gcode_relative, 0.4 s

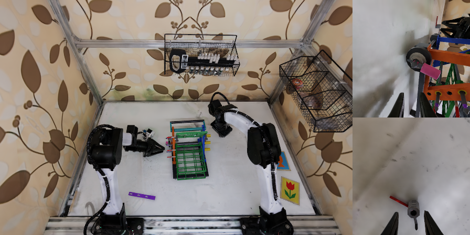R 462 -189 39, 22 -21 -95, -79 -61 -5, 33. L 360 145 30, 6 -91 -40, 5 -40 92, 20. Camera -130 63 898, 63 0 -77, 0 -100 0

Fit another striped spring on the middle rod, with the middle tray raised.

T1 G91 G1 X-3.6 Y0.8 Z-1.0 A0.0 B0.6 C0.3 S33.3
T2 G91 G1 X5.6 Y7.2 Z3.7 A-0.1 B-0.6 C0.7 S20.0
